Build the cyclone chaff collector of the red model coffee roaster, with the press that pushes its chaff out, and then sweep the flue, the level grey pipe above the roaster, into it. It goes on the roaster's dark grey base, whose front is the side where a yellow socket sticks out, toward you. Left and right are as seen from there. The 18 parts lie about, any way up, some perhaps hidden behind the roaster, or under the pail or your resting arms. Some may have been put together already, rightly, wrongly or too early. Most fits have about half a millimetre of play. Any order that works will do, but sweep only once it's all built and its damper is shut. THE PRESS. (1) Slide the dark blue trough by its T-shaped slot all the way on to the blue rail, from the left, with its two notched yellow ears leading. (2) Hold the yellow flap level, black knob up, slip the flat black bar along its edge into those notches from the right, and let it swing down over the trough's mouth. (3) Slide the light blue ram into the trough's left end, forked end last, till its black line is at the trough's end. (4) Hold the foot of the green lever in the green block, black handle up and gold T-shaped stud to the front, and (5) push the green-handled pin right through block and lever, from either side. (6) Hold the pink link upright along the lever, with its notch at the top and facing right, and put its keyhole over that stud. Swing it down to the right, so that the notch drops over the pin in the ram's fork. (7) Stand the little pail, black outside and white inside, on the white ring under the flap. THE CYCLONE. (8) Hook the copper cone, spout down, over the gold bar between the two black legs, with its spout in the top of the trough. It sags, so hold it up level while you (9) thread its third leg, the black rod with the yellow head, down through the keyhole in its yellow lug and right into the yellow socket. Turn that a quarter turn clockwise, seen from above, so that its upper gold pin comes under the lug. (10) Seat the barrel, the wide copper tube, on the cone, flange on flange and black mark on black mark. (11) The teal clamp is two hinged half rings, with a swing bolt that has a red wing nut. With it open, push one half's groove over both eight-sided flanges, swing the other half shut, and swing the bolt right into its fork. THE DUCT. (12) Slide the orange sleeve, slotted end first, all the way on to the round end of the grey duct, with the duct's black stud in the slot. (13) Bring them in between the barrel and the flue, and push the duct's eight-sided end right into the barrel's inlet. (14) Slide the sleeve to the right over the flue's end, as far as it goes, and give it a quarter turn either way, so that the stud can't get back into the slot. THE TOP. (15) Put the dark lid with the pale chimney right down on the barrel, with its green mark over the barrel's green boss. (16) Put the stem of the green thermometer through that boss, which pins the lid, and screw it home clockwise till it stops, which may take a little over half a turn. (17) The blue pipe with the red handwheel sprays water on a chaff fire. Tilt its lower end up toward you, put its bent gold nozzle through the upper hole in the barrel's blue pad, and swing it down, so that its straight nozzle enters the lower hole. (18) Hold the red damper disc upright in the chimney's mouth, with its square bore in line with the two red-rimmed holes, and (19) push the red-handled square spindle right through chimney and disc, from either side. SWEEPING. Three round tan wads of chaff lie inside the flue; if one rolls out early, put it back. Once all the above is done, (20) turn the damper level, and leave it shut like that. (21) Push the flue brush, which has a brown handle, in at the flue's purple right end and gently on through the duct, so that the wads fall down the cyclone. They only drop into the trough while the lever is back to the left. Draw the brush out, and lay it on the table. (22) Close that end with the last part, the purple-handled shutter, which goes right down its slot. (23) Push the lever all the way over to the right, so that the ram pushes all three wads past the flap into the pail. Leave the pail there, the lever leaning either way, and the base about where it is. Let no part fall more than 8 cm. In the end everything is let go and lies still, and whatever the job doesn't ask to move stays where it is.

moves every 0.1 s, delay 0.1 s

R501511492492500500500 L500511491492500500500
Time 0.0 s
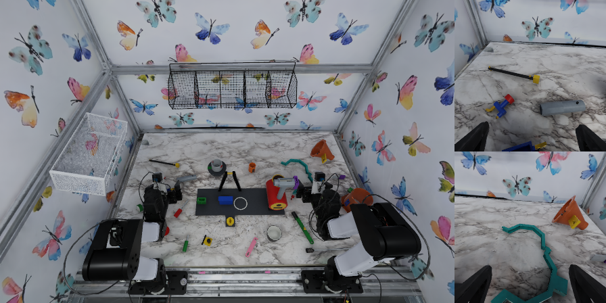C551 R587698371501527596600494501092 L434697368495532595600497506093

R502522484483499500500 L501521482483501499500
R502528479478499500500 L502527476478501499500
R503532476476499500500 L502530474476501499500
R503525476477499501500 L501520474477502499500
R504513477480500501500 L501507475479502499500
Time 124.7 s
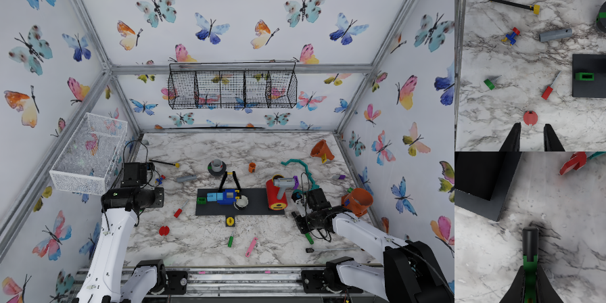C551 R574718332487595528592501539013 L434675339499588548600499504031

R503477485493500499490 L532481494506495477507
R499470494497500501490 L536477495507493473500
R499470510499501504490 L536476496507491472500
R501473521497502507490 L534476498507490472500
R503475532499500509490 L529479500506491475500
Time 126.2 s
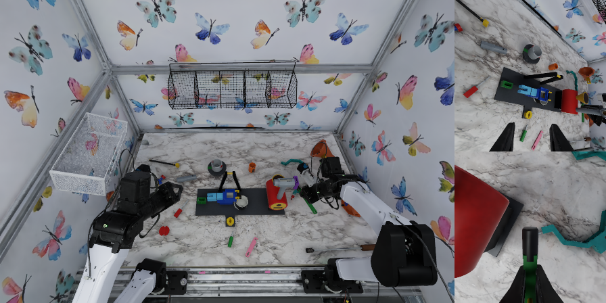C551 R576697356472590534587508549013 L458653335534562571577438517038

R488460537517486504490 L514488507506489483500
R485458535518485504490 L513485508507487482500
R485460531517486504490 L511486509507487483500
R482458530518485505490 L510485508507486482500
R479456528519485505490 L509484508507485481500
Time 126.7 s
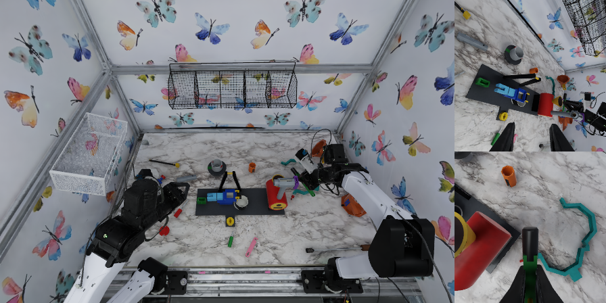C551 R572685368464582545578500562013 L465648334539550578561423519038

R479459525518486505490 L509485508506487483500
R476456523520486505490 L509485508506486481500
R472454522521485505490 L510484507507486480500
R474457519519486505490 L509487506506487482500
R473453518520485505490 L509484506506487480500
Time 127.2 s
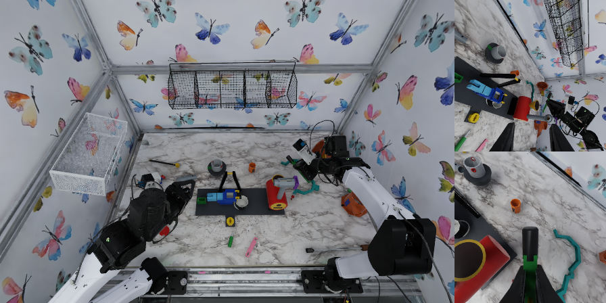C551 R566674375454571554569490572013 L472642333541536584542411518038

R471451517521484505490 L510482506506486479500
R473457514519486504490 L509486505505488481500
R471455511521485504490 L512486503505489480500
R470453509522484504490 L513486504505488478500
R474457508520486504490 L511490504504489482500
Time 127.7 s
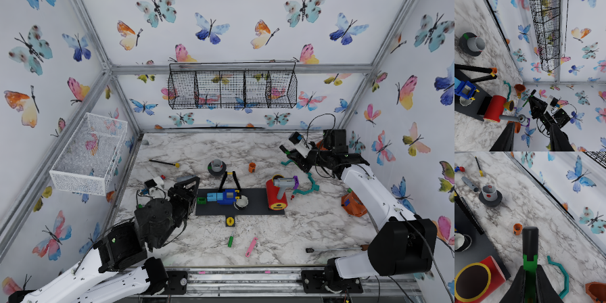C551 R558662379443559558558479578013 L477635331540521589518403515038

R472454507522485503490 L511491504503490484500
R469455505524484503490 L509491504503490484500
R464456501527482502490 L516489500503491481500
R462456499529480501490 L524489496503493477500
R462458495529480501490 L529491494503493477500
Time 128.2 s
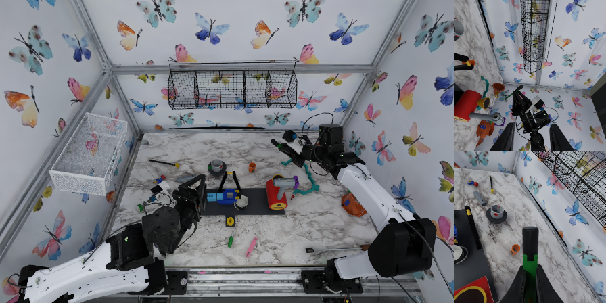C551 R547653380432545558545462581013 L484629329538509592495401511038

R463460492529480501490 L530493494502493478500
R463463489529481501490 L530496495503492481500
R465465486529481501490 L530497496503492483500
R466468483528482501490 L519500498502493488500
R468467481529482501490 L507500500502495493500
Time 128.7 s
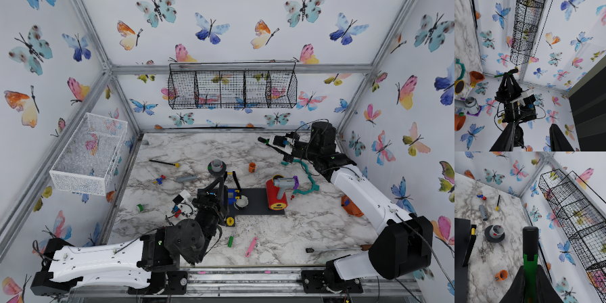C551 R534643377420529552526438574013 L498626326534498594474404508038

R469467478529482502490 L498500502501496496500
R470468476529483502490 L496502502501498498500
R472468474529483503490 L499505501
R473468473529484503490 L501507501
R475467471530484504490 L501507501
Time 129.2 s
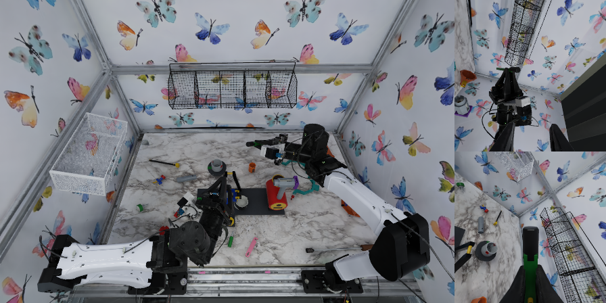C551 R522637371410515541513420558013 L498625326530495595467406506038

R476468469531485504490 L501505501
R478469467531485505490 L502503500
R480469466531485505490 L502501500
R482471465530486505490 L502501500
R483472465530487506490 L502501500
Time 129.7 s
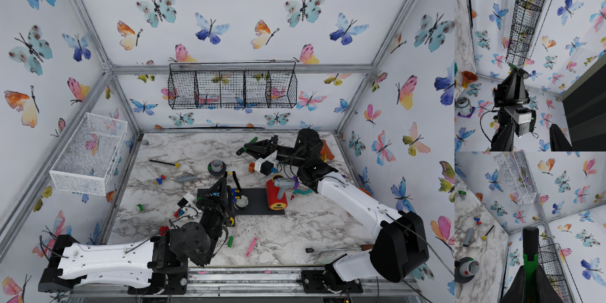C551 R511631360403502524506405531013 L498626326530495595468405505038

R485478465527488505490 L502501499
R488480467525489505490 L502501499
R492481473521492505490
R495482477518493505490
R496483479516494504490
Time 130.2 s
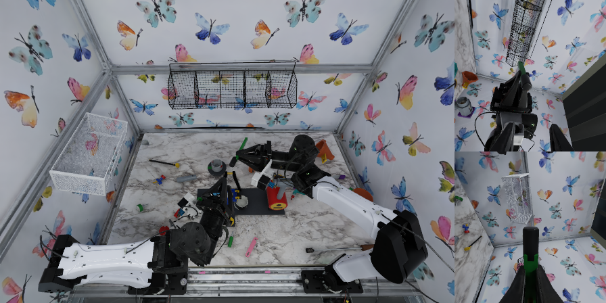C551 R505630351401495512506401511014 L499626326530495595469405505038

R497484481514495504490
R497486482513496504490
R498487483511496504490
R498486483511496504490
R500486486510497503490
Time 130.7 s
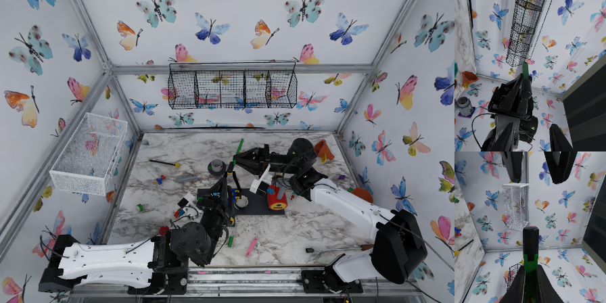C551 R503629347400492505508400500014 L499626326530495595469405505038

R500487488508498503490
R500489489507498502490
R501489490506499502490
R502489491505499502490
R502490492504499502490
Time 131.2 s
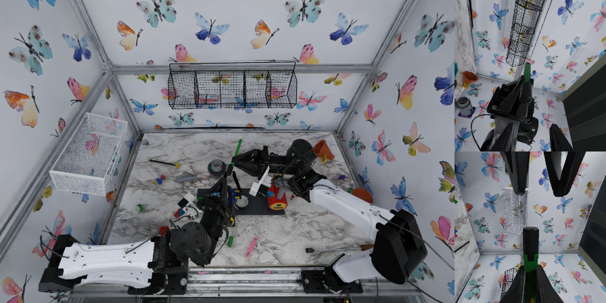C551 R502628345400492502508400496014 L499626326530495595469405505038

R502490493504499502490
R502490493504499502490
R502490493504499502490
R502491494503500502490
R501493496
R500497499
